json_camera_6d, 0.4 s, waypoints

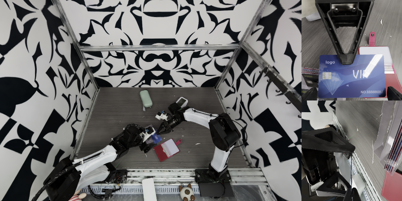R 48 206 812, -80 59 9, 39 41 82, 0. L 4 239 805, 75 4 65, 45 69 -56, 90. Camera 896, 0 -62 -78
{"right": {"position": [0.048, 0.206, 0.812], "rotation": [-0.451, -0.693, 0.563, 0.394, 0.411, 0.822], "gripper": 0.000}, "left": {"position": [0.004, 0.239, 0.805], "rotation": [0.477, -0.720, -0.504, 0.450, 0.693, -0.563], "gripper": 0.090}}

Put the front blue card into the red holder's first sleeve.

{"right": {"position": [0.048, 0.206, 0.812], "rotation": [-0.451, -0.693, 0.562, 0.394, 0.411, 0.822], "gripper": 0.000}, "left": {"position": [0.005, 0.238, 0.805], "rotation": [0.474, -0.719, -0.509, 0.449, 0.694, -0.562], "gripper": 0.080}}
